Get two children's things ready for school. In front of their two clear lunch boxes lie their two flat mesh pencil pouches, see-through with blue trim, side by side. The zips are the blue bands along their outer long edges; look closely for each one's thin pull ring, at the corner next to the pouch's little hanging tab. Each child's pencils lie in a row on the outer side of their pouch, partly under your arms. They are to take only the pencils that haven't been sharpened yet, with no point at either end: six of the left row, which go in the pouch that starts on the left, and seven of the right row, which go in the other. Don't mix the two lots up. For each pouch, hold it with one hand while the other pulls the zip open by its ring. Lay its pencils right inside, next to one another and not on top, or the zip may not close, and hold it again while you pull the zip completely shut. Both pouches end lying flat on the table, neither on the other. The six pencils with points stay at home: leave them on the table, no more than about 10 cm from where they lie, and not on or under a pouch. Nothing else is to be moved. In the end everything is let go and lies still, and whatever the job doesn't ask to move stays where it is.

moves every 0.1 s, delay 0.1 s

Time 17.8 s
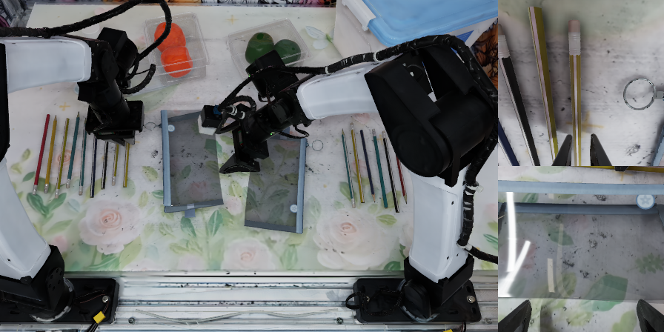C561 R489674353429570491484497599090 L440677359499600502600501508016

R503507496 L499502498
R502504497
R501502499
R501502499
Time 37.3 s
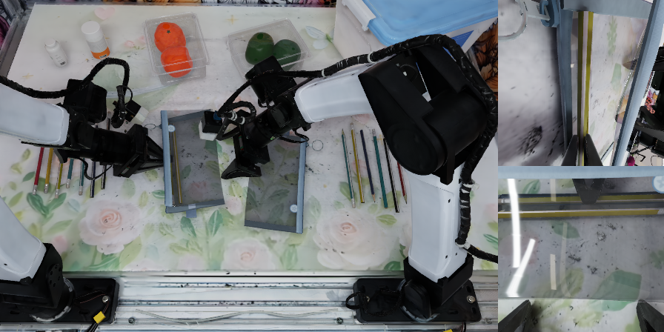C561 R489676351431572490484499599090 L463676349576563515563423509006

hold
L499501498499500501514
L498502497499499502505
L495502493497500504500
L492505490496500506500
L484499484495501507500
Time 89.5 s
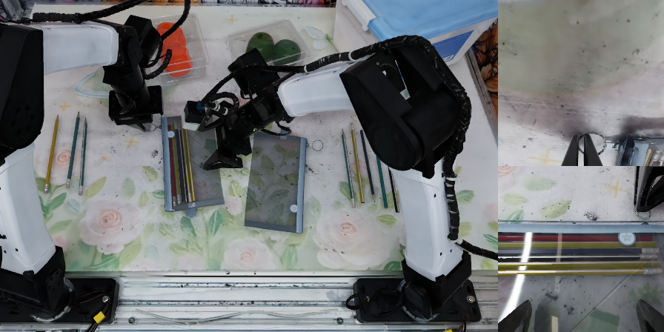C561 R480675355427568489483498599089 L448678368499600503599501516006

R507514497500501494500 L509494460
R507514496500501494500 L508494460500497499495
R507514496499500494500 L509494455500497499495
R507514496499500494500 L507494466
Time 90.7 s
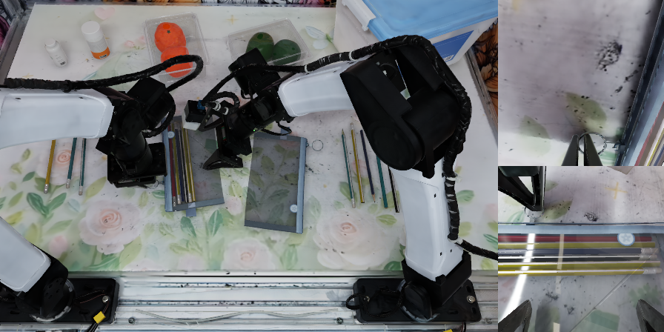C561 R480674355427567489483498599089 L453678335499600502598501518006

R507515497500501493500 L502494475
R507515497500501493500 L502494479499499500495
R508515498500501493500 L501494482499500500495
R508515497500501493500 L501494483
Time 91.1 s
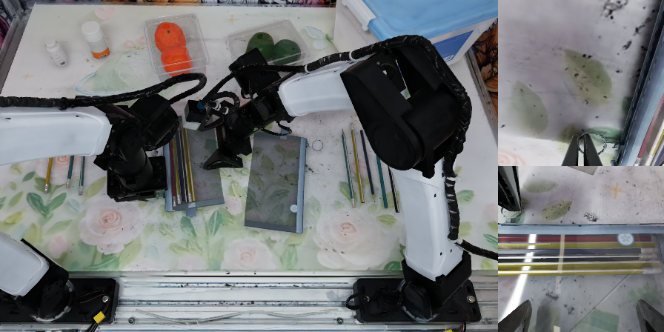C561 R480674355427567489484498599089 L455678329499600502598501517005

R507515497500501493500 L501494484499501500495
R507515497500501493500 L500495485
R508515497500501493500 L500495485499501500495
R508515498500501493500 L500495487
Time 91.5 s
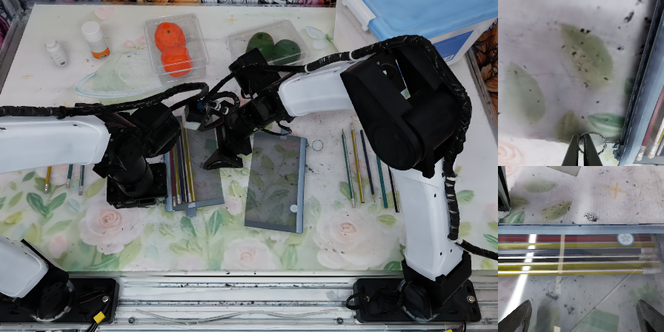C561 R480674355427567489484498599089 L455678325499600502599501515005

R507515497500501493500 L499495489
R507515497500501493500 L499495491
R507515497500501493500 L499495491
R508515498500501493500 L499495491
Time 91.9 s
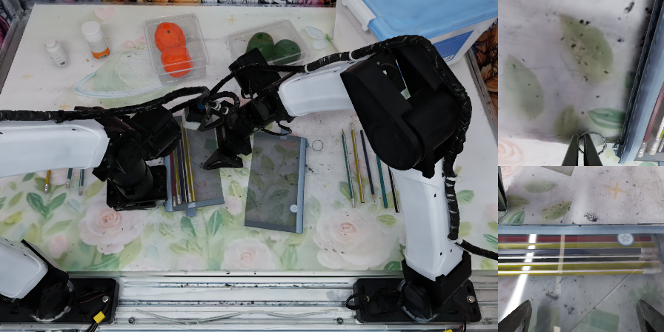C561 R480674355427567489484498599089 L455678325499600503599501515005

R508515498500501493500 L499495491
R508515498500501493500 L499495492
R507515497501501493500 L498496493
R507516498501501493500 L498498493497500501495
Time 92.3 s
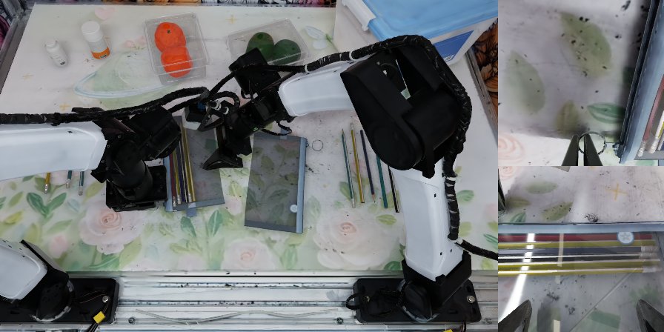C561 R480674355426566488483499599089 L455677324499600504599500515005

R508516498501501493500 L498500494497500501495
R508516499501501493500 L498500495497500501495
R508516498501501493500 L498500495497501501495
R508516498501501493500 L498500495497501501495
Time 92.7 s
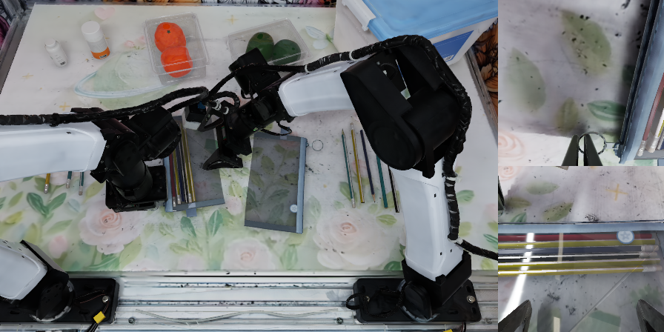C561 R480674355426566488483499599089 L455677324499600504599500516005

R508516498501501492500 L498500495
R508516499501501492500 L498500496
R508516499501501492500 L498500497
R508516499502501492500 L498501497
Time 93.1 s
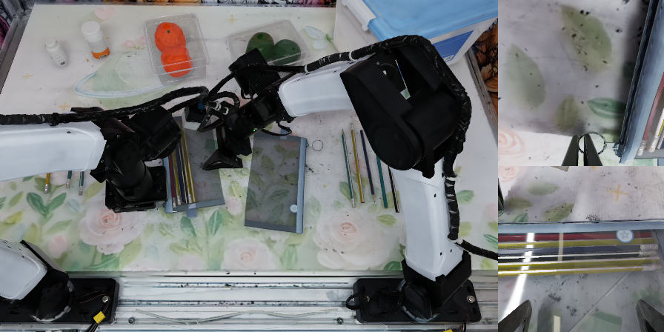C561 R480674355426566488483499599089 L455676323499600503599500516005

R508516499502501492500 L498501498
R508516500502501492500 L498501498
R508516500502501492500 L498501499
R508516500502501492500 L498501499
R508516500502501492500 L498501499
R508516500502501492500 L498501499
R508516500502501492500 L498501499
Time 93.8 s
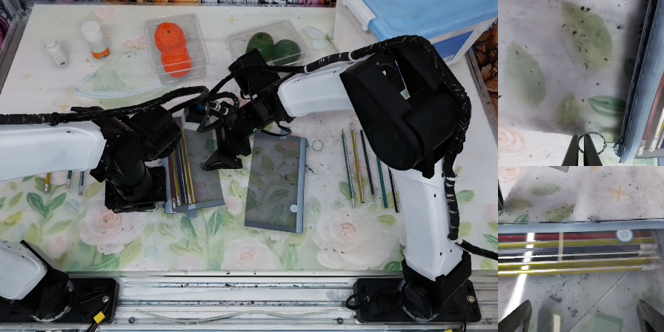C561 R480674355426566487483499598089 L455676323499600502599500515005

R508516500502501492500 L498501499
R508516500502501492500 L498501499
R508516500502501492500
R508516500502501492500
R509516500502501492500
R509516500502501492500
R509516500502501492500 L498501498499499501514
R509516500502501492500 L498501497498499501511
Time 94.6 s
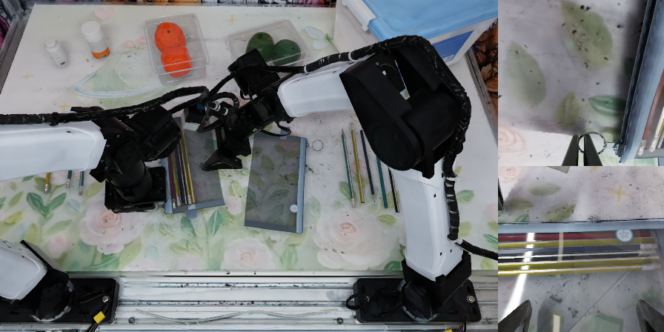C561 R479674354426566487483499598089 L455676323499600502599501515006

R510504497500501491500 L497496496498499502508
R512492494499500491500 L505491506503500498500
R518485494500500492500 L511486515507500495500
R525479493501500494500 L515481520510500493500
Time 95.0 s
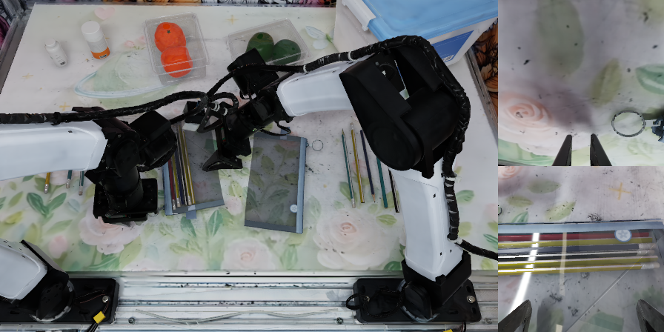C561 R480674354428568488482499598089 L449676314490599488598512514016

R524476495501501496500 L516471526512500491500
R520473499 L515465529514500490500
R509473501 L516469533515499489500
R497468502504499506500 L516476534516497489500
